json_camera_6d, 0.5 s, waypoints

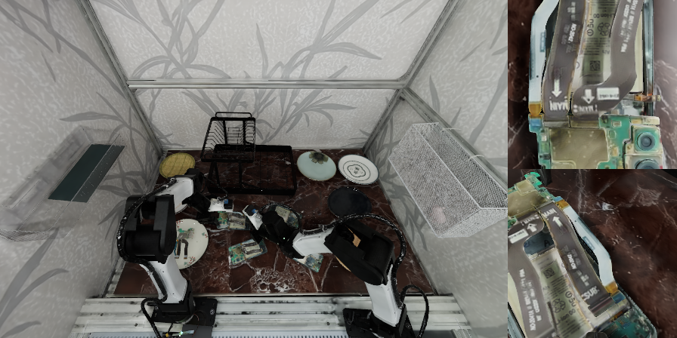R -23 222 824, -67 -10 73, 63 -60 49, 0. L -149 198 817, 44 60 67, -6 76 -64, 60. Camera 795, 0 -64 -77
{"right": {"position": [-0.023, 0.222, 0.824], "rotation": [-0.393, -0.793, -0.466, 0.628, -0.602, 0.494], "gripper": 0.000}, "left": {"position": [-0.149, 0.198, 0.817], "rotation": [0.895, -0.243, -0.374, -0.060, 0.765, -0.641], "gripper": 0.060}}

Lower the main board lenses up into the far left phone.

{"right": {"position": [-0.017, 0.232, 0.829], "rotation": [-0.421, -0.798, -0.431, 0.628, -0.599, 0.497], "gripper": 0.000}, "left": {"position": [-0.146, 0.203, 0.822], "rotation": [0.897, -0.245, -0.367, -0.054, 0.764, -0.643], "gripper": 0.053}}
